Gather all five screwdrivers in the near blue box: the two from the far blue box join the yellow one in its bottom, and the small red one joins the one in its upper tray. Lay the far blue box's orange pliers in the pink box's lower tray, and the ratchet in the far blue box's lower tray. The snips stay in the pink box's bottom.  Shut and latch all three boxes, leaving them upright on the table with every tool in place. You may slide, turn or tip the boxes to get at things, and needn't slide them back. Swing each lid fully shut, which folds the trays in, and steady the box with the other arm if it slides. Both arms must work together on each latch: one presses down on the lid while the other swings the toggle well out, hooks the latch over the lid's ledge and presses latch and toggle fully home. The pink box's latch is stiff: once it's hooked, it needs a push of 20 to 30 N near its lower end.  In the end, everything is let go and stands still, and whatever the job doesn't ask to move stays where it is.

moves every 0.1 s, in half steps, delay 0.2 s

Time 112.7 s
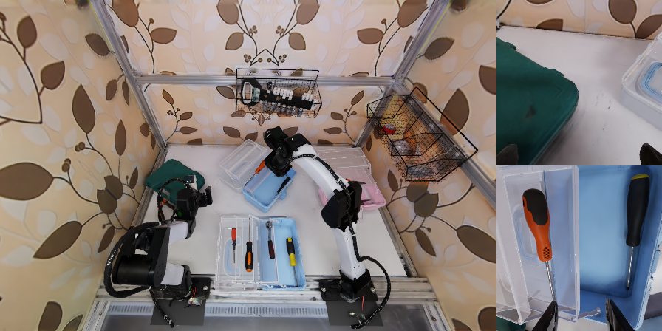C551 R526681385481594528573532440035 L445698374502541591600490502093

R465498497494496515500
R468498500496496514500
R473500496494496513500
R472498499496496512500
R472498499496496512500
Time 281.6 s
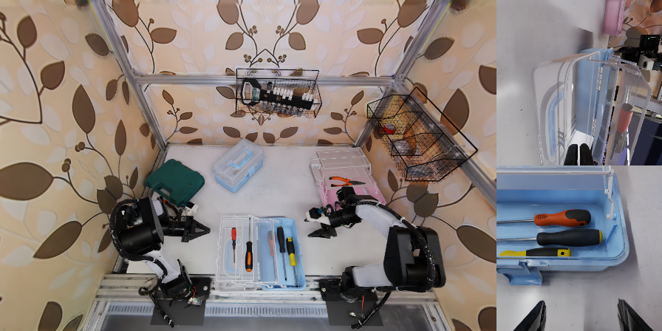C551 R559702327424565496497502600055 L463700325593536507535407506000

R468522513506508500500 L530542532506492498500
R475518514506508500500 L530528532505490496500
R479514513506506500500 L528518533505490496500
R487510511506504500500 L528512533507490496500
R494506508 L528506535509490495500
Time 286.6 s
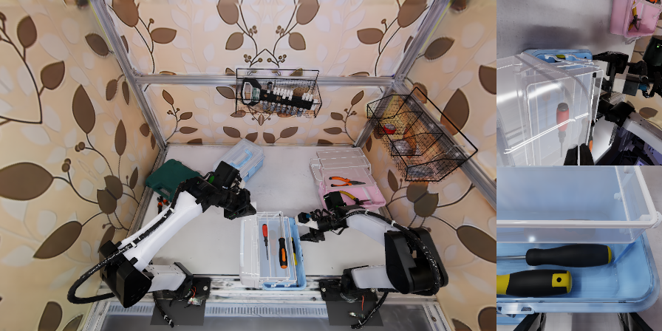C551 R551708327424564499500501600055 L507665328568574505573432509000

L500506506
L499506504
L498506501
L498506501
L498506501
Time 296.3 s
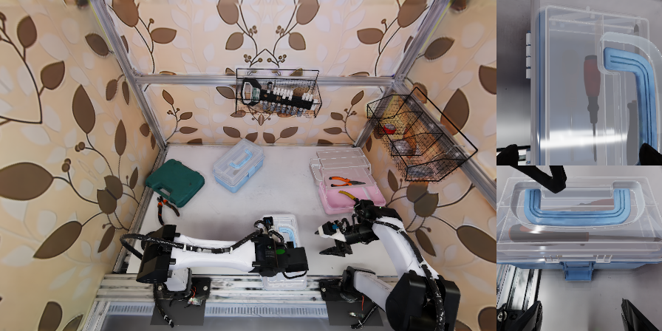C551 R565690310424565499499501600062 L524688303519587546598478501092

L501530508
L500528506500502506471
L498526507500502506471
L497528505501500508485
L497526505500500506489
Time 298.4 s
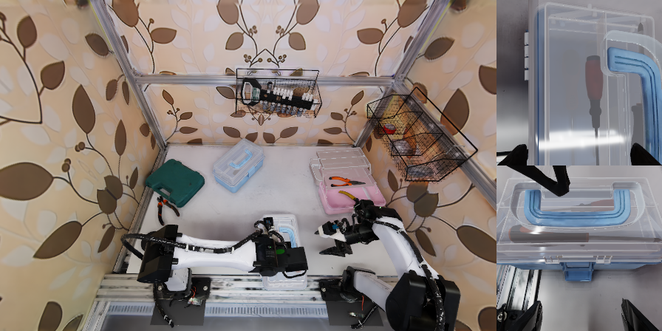C551 R564690310424565499499501600062 L524690304518587546598479501082

hold
L498504501
L498504501501500502480
L498504501501500502480
L499504503501500502486
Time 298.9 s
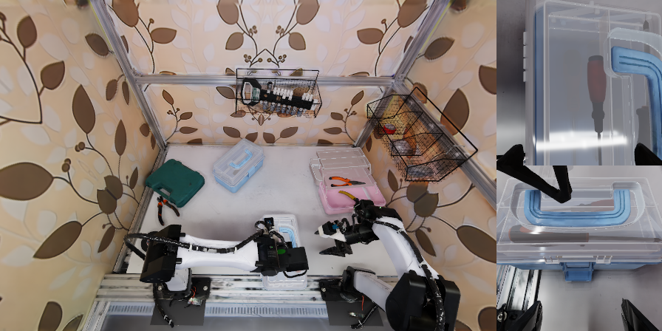C551 R564690310424565499499501600062 L524691304518587546598480501081

L498504501501500502486
L498504501501500502486
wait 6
L498504501
hold
hold
hold
L498496501
L498486501
L482486508
L463486514
L440486524
L421486528
L406488533
L400486535
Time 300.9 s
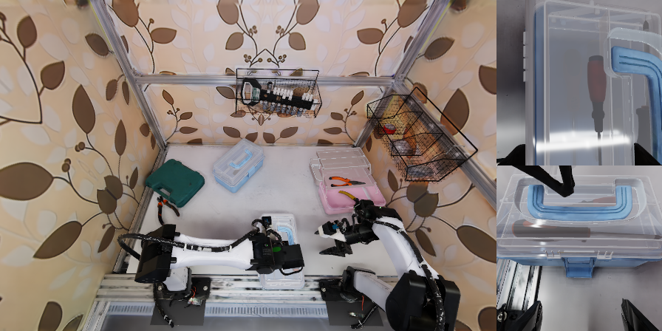C551 R564690310424565499499501600062 L521691306519587546598479499078

L427486526
L427488526
L425486529
L435486526
L423486530
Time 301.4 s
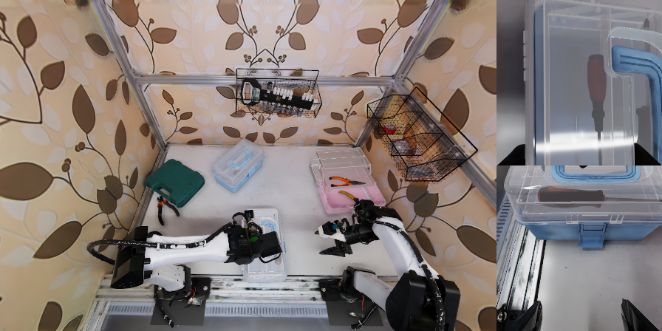C551 R564690310424565499499501600062 L507691311518588545598480500078

L420486531505500503490
L433486526
R473508513499500504500 L427486526
R447514526501502508500 L425486529505504503490
R446514528501502508500 L439486525505504503490
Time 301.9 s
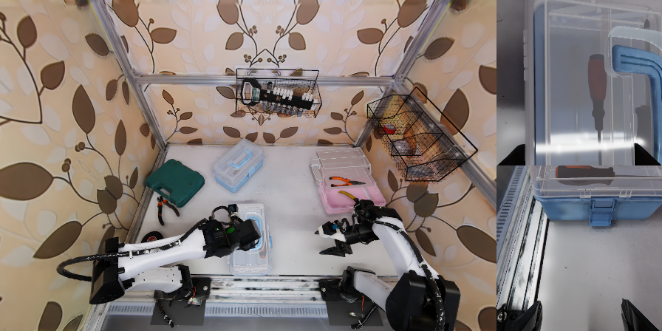C551 R564691310424565499499501600062 L493691316518588544598480501078

R440510541501508510500 L435484526506502500490
R433508554502510512500 L437484525506504500490
R441508545502508512500 L449482523506504498490
R437508552503510514500 L449486523508504499490
R430508557505510515500 L453488524508506499490
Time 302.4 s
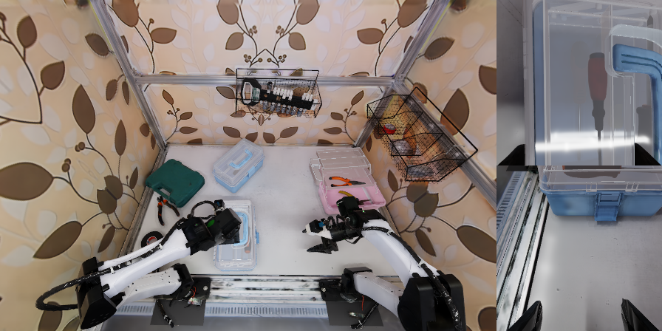C551 R553694313421561496496502600062 L479691321517589543598481501078

R436506549504508513500 L463488521508504497490
R433504554505508515500 L461492521508502499490
R433500558507508515500 L465496520509504501490
R431500552509506514500 L465500520509504501490
R439498550509506514500 L473500515508502504490
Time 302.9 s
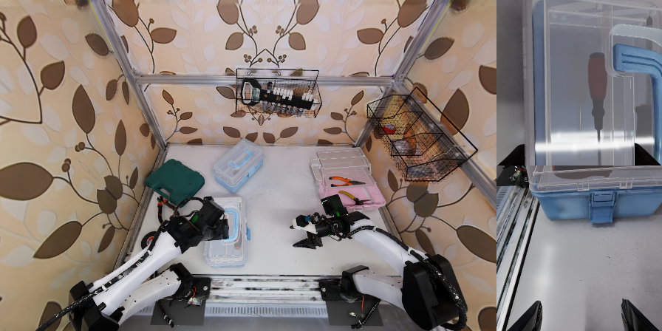C551 R543698318418557496499505600062 L472691323518589542598480501077

R448496547511508513500 L483502512506502506490
R455496542512508511500 L489498510508500506490
R461494536511506509500 L489498510508500506490
R469494533511506507500 L489498510508500506490
R473496532510506505500 L489498510506500506490
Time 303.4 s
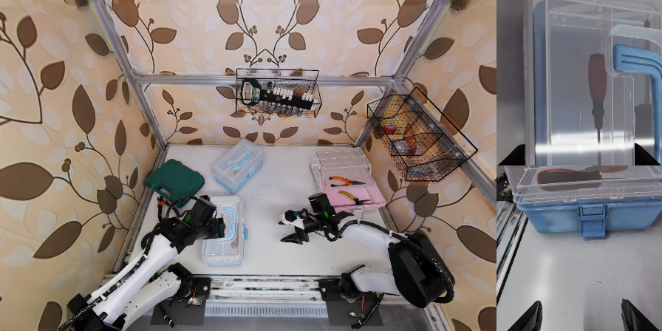C551 R533700324414552496499506600062 L468691325521588543597477500077

R474494530512506504500 L490498509506500506490
R476494529512504504500 L490498509508498506490
R476494529512504504500 L490498509508498506490
R479494526511504503500 L490498509508498506490
R483490525513504502500 L490498509506498506490
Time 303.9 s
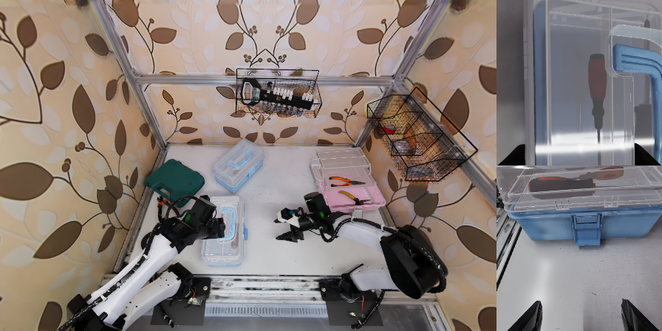C551 R528701326413549497500507600062 L468691325521588543597477499077

R487488523513504502500 L490500509506498506490
R489488523513504502500 L490498509506498506490
R489490523513504502500 L490498509506498506490
R490490520511504501500 L490498509506498506490
R491490518511504501500 L490498509506498504490
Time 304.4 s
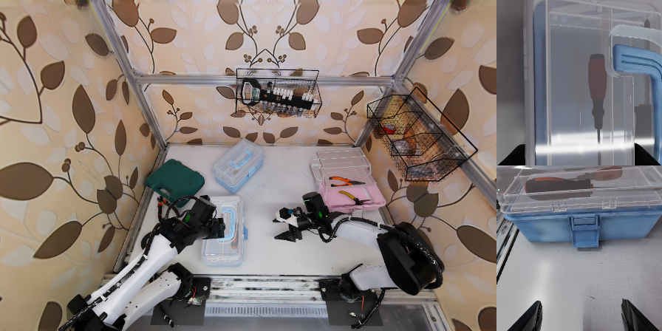C551 R527701327412548497500506600062 L468691325521588543597477499077

R494492515507502502500 L492498509506498504490
R496492512 L492498509506496504490
R498494507 L492498509505496503490
R499496503 L494498508505496503490
L494498508505496503490
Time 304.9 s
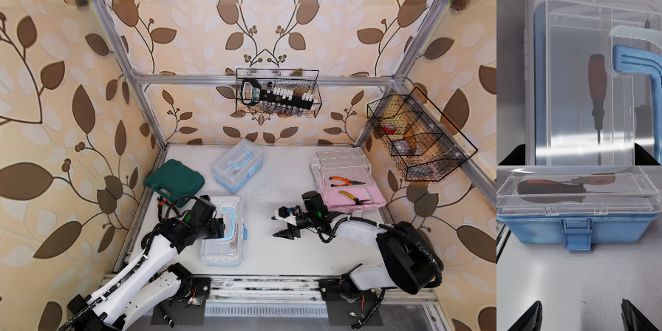C551 R526701329412548501502502600062 L468691325520588543598478498077

L494498506
L494498506
R480508496500502500500 L497498503503498501514
R456516494 L500500500500500500508
R440524490 L502500499497500499505
R443526494499506498500 L508496497
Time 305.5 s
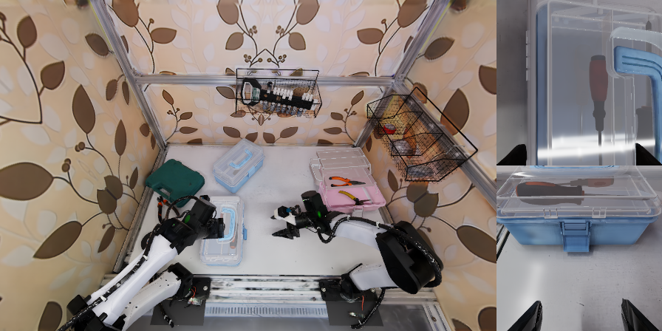C551 R525700330412548501502501600062 L468691325520587544598479497080

R458518501500510500500 L507496496496500495500
R477508508503510501500 L507496496496498495478
R490504509503508501500 L507496496496498495478
R500504506 L504498494494498496487
R502506499 L506498492496498495487
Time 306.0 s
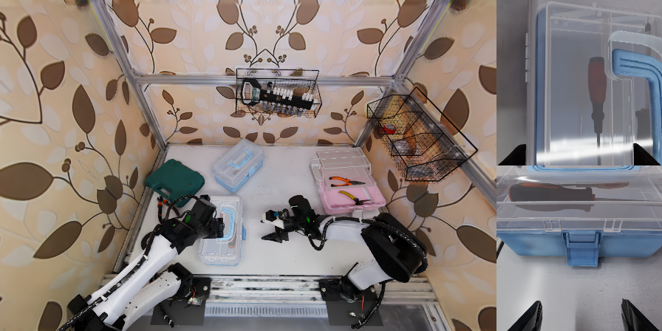C551 R514704328412548501502501600062 L467691326518587546598481496077

R501508497 L506498494496498495487
R503508495 L506498494496498495490
R503508495 L504498494496498495490
R504508494 L502506487491498497490
R503508495 L498514480487498500490
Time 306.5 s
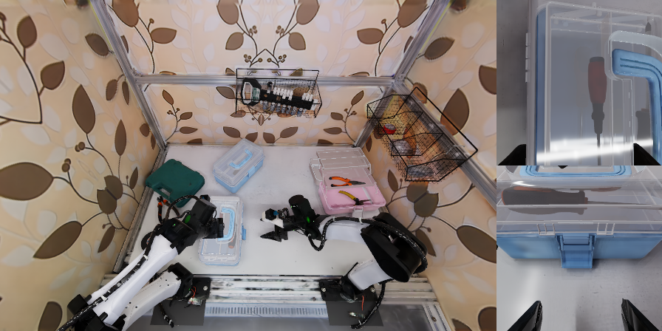C551 R514703329412548503504500600062 L467691326518587546598481496077

R503506495 L494520477485500501490
R501504497 L495518478485500501490
L494524475484500503490
L491528472480500504490
L489532468478500505490
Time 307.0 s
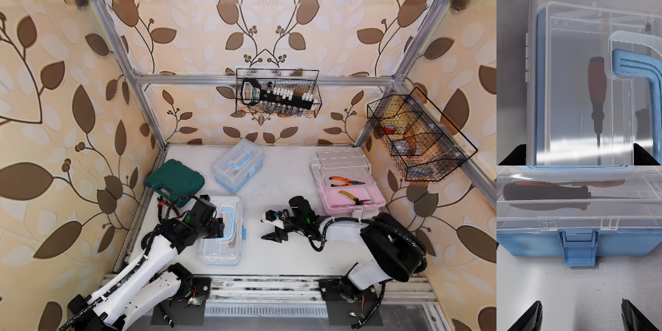C551 R515704328412548503504501600062 L467691326518587546598481497077

L487536462477500506490
L484540459475500508490
L485540461475500508490
L485540461475500508490
L485540461475500508490
L485540461475500508490
L485540461475500508490
L485540461475500508490
L485540461475500508490
L485540461475500508490
L485540461475500508490
R481520500501500508500 L485540461475500508490
R464542499501500515500 L485540461475500508490
R449556498501500521500 L484540459475500508490
R446542503504502526500 L484540459475500508490
R453504516511504528500 L485540461475500508490
R450480521513504525500 L485540461475500508490
R451476518511504520500 L485540461475500508490
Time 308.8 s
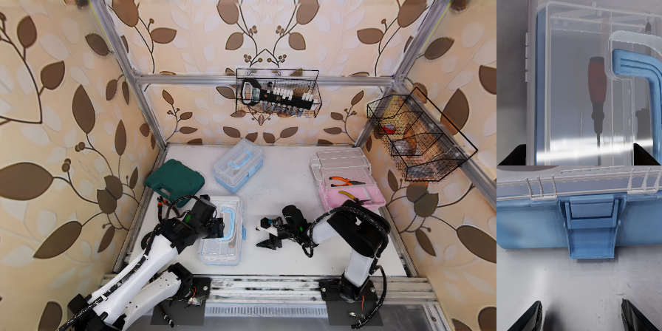C551 R509719325411545499502506600062 L467691326518587546598481497077

R454482515509502514500 L485540461475500508490
R459482518508504510500 L485540461475500508490
R464482518505504509500 L485540461475500508490
R467484515504504505500 L485540461475500508490
R471490514 L484540459475500508490
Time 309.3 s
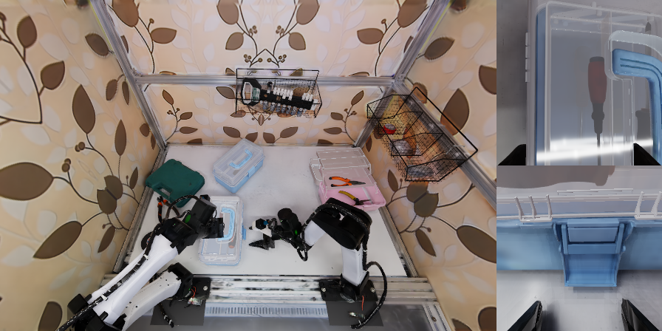C551 R502718326407538501502503600062 L467691326518587546598481497077

R475490513 L484540459475500508490
R477494512 L485540461475500508490
R476494510 L485540461475500508490
R480496509 L484540459475500508490
R486498509 L485540461475500508490
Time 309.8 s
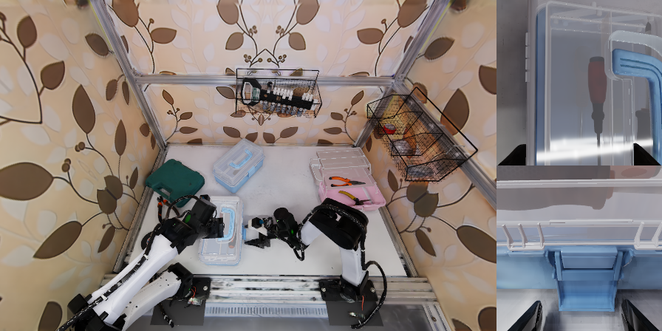C551 R498717327407536502503501600062 L467691326518587546598481497077

R492502509 L485540461475500508490
R494502508 L485540461475500508490
R494500506 L485540461475500508490
R494500506 L485540461475500508490
R496500506 L484540459475500508490
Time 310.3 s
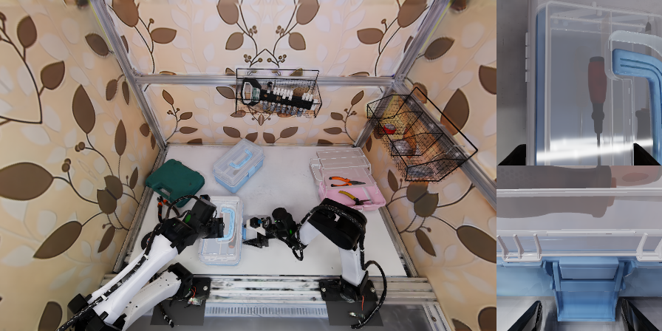C551 R496716327407536502503501600062 L467691326518587545598481497077

R497502503 L484540459475500508490
L485540461475500508490
L484540459475500508490
L485540461475500508490
L485540461475500508490
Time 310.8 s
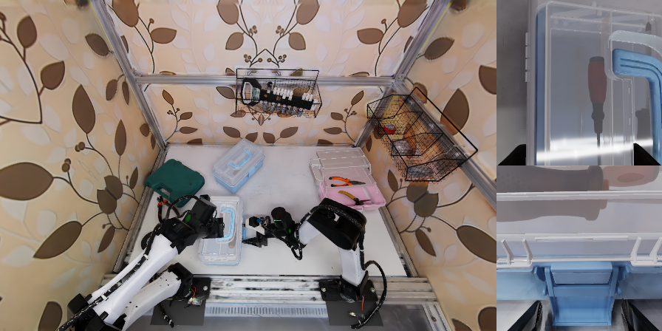C551 R495716328407536503504501600062 L467691326518587545598481497077

L485540461475500508490
R500498500501500502482 L481546456473500509490
R500498500501500502482 L479550454472500509490
R500498500501500502491 L475556449470500510490
L472562446466500511490
L470562449466500513490
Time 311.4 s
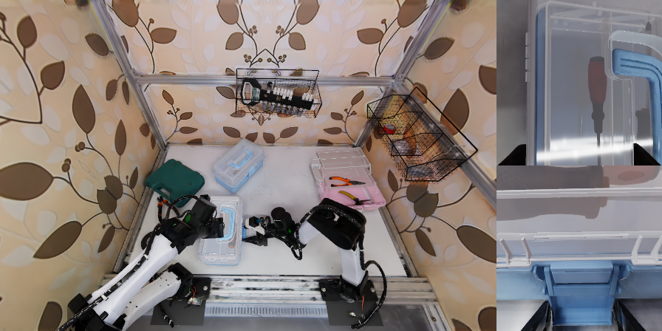C551 R495717328407536503504502600047 L467691326518587545598481497077

L472562448468500513490
R506496500501500491500 L472562448468500513490
R512494498500500481500 L472562448468500513490
R516492499499500473500 L472562448468500513490
R521492499499500466500 L472562448468500513490
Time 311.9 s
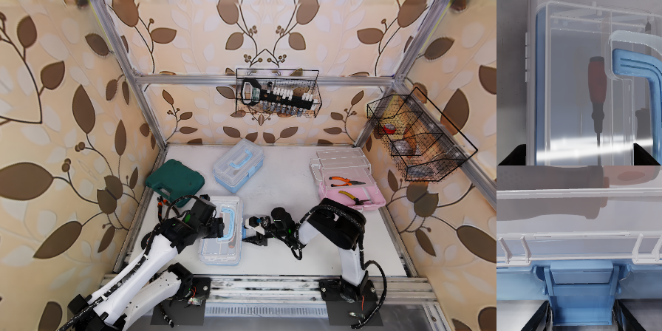C551 R496717328407537503504502600047 L467691326519587545598481497077

R520490498499498465500 L472562448468500513490
R520488498499498465500 L472562448468500513490
R520486498499498465500 L472562448468500513490
R522482497499500465500 L472562448468500513490
R524478496499500465500 L472562448468500513490
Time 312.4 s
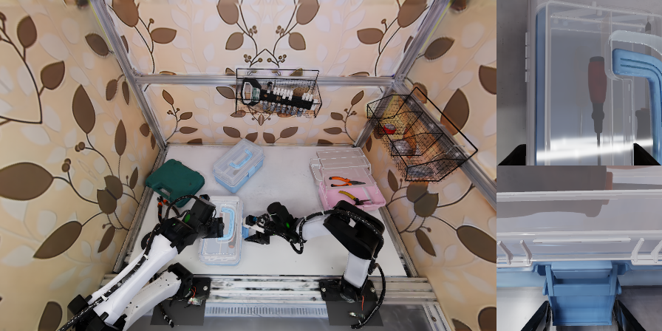C551 R498716328416554503504501600047 L467691326519587545598480497077

R526476496499500465500 L472562448468500513490
R526472496499500466500 L472562446468500513490
R524468496499500466500 L472562446468500513490
R524464496499498466500 L472562446468500513490
R522462495499498466500 L472562446468500513490
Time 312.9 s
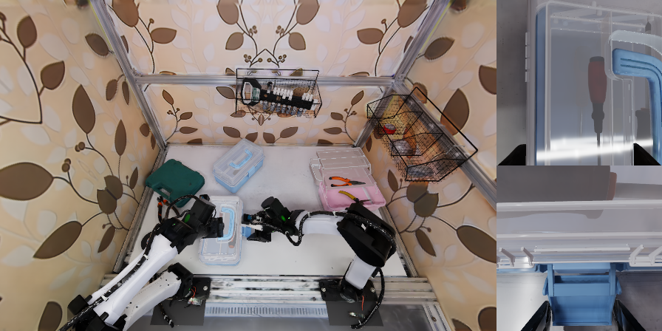C551 R501714328429571502504501600047 L467691326519587545598480497077

R520458496499500471500 L474562446469502514490
R520456496498500475500 L474562447468502513490
R513454496498498482500 L474562446468502513490
R509450495496498489500 L474562446468502513490
R503448495496498495500 L474562446469502514490
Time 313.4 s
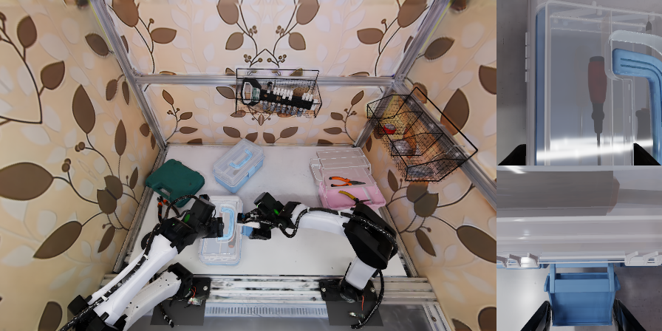C551 R503711328444583503504500600047 L467691326519587545598480497077

R498448494 L474562446467502515490
R496454495 L474562446467502515490
R496458495497500505500 L474562446469502514490
R494462496496500508500 L474562446469502514490
R494462496496500508500 L474562446467502515490
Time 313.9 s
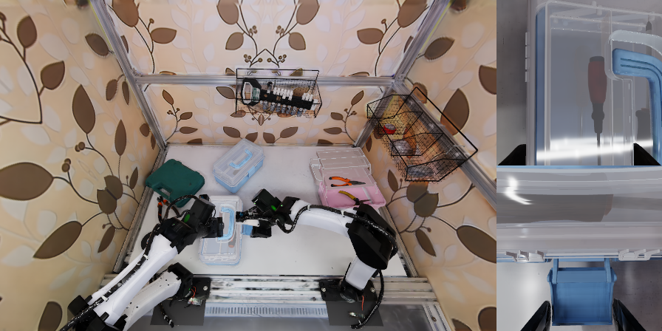C551 R504707328451587502504499600047 L467691326519587545598480498077

R494464496496500508521 L474562446467502515490
R494464496496500508521 L474562446469502514490
R496470495498498507512 L474562446467502515490
R504486494 L474562446467502515490
R508502493 L474562446467502515490
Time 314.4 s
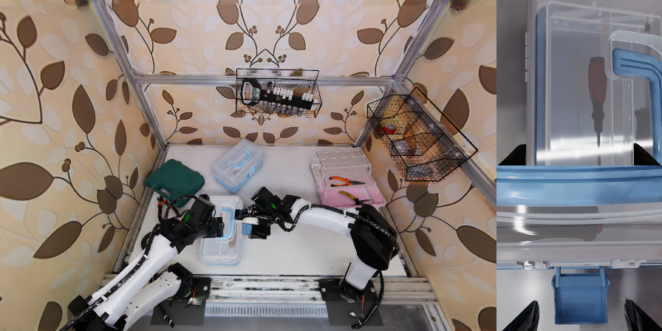C551 R502704328449586502504500600067 L467691326519587545598480498077

R507508496 L474562446467502515490
R506508498 L474562446467502515490
R504508501 L474562446467502515490
R525510500503500514500 L474562446467502515490
R548512499501500529500 L474562446467502515490
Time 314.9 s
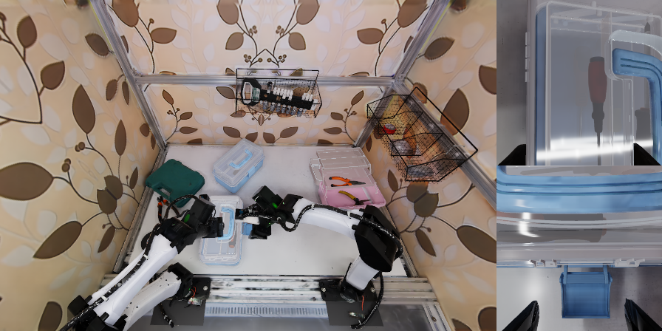C551 R503701327448585501503502600067 L467691326519587545598480498077

R561512499503500541500 L474562446467502515490
R544500506507498553500 L474562446467502515490
R509488508511494545500 L474562446469502514490
R488490508512492549495 L474562446467502515490
R478492509513492553495 L474562446467502515490
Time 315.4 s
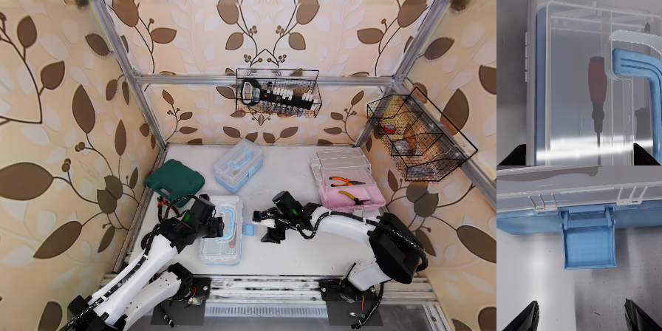C551 R516706326436577501508505600067 L467691326519587545598480498077

R483504506511494558493 L474562446467502515490
R486504509509496560500 L474562446467502515490
R477496512511498558470 L474562446467502515490
R470490512511498553471 L474562446467502515490
R470478512513498544485 L474562446467502515490
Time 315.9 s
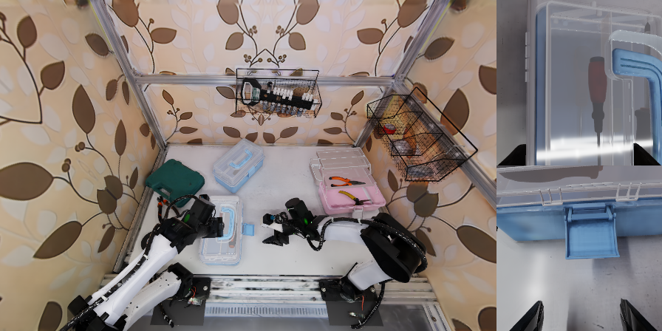C551 R516711325418557501505505600053 L467691326519587545598480498077

R471472514511498534492 L474562446469502514490
R475472513510500524493 L474562446469502514490
R475482508508500516500 L474562446467502515490
R480492504504500511500 L474562446467502515490
R486500503503500508500 L474562446467502515490
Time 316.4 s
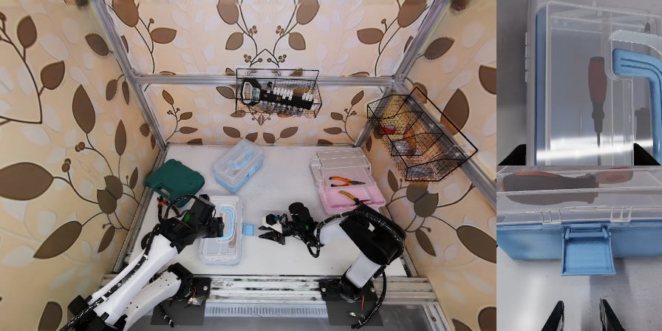C551 R512710327408540502503503600025 L467691326519587545598480498077

R490498501 L474562446469502514490
R492498503 L474562446469502514490
R494500500 L474562446467502515490
R494502500 L474562446467502515490
R496502499 L474562446467502515490
